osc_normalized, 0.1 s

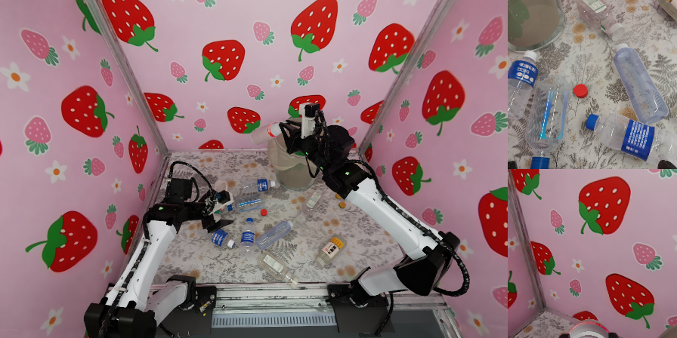R 398 -41 473, 84 54 5, 54 -83 -13, 24. L 233 160 231, 32 -74 -59, -94 -28 -16, 84. Camera -118 62 883, 64 0 -77, -1 -100 -1

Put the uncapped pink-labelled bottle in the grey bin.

[0.050, -0.047, 0.048, 0.000, 0.023, -0.076, 1.00, -0.017, -0.013, -0.014, 0.017, 0.032, 0.053, -0.78]
